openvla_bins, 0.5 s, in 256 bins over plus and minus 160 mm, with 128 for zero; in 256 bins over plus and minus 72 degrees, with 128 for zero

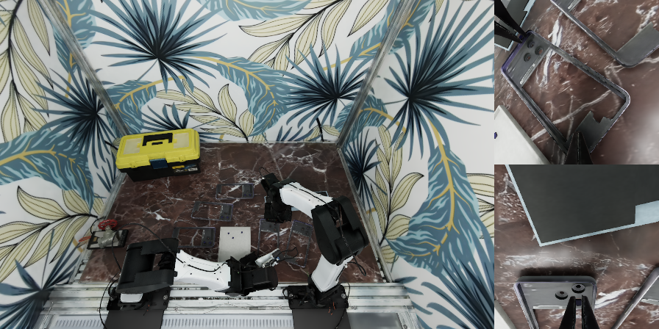R 117 234 894, 0 63 78, 99 9 -7, 6. L 55 355 817, 37 -2 93, 53 83 -19, 0. Camera 878, 0 -62 -78

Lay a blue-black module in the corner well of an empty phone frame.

128 134 133 128 129 129 8 128 128 128 128 128 128 0
